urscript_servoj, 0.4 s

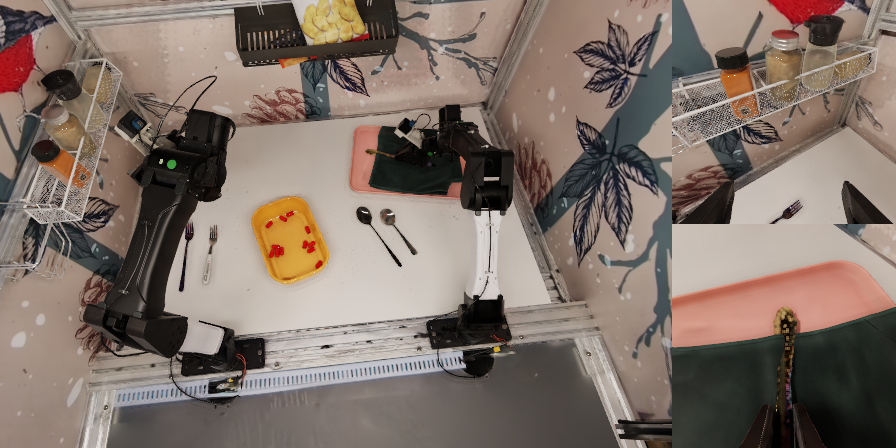R joints -5 144 114 -39 -49 -59, 550 -226 26, 30 74 -60, 90 -43 -7, 13. L joints -20 81 98 -74 -67 -56, 310 357 387, 50 80 -32, 85 -53 0, 69. Camera -170 25 945, 47 -3 -88, -10 -99 -2
servoj([-0.0807, 2.5197, 1.9933, -0.6823, -0.8607, -1.0279]) # right
rq_move(218) # right
servoj([-0.3415, 1.4141, 1.7173, -1.2984, -1.1775, -0.9754]) # left
rq_move(55) # left

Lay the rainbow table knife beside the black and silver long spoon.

servoj([-0.0871, 2.4143, 1.9944, -0.6477, -0.9415, -1.0163]) # right
rq_move(254) # right
rq_move(53) # left
